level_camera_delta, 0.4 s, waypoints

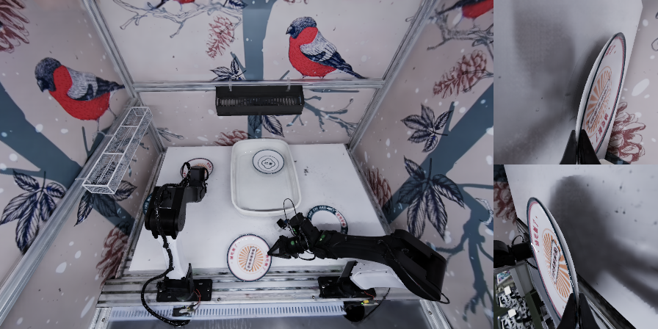R 90 838 244, -79 60 -9, 60 80 2, 5. L -257 854 609, -23 64 73, -15 -77 62, 5. Camera 889, 0 77 64, 100 1 0

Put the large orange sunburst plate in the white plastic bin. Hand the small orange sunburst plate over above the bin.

R496489501502499503495 L501471507507499500495
